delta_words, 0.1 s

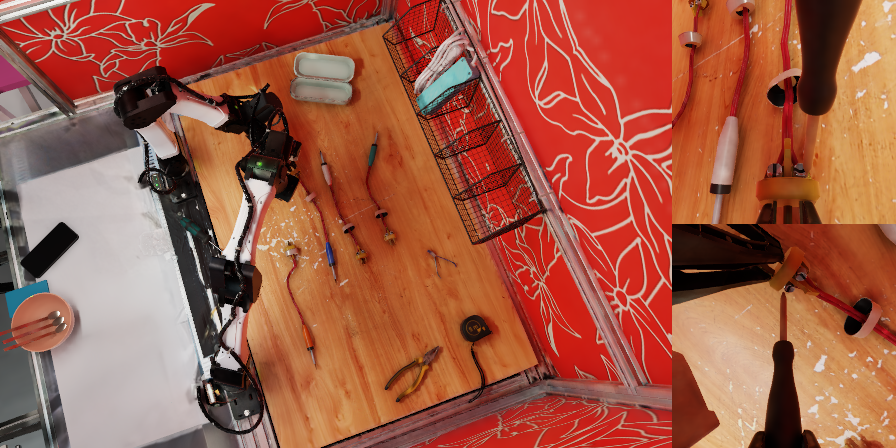R -139 1278 441, 2 98 17, 90 5 -43, 18. L -121 1352 530, 62 59 -51, -78 55 -31, 14. Camera 1400, 1 97 26, 100 -1 0

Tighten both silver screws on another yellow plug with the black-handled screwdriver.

R right 1 down 4 tipnear 1 close 14 L left 1 down 1 tipaway 0 close 7
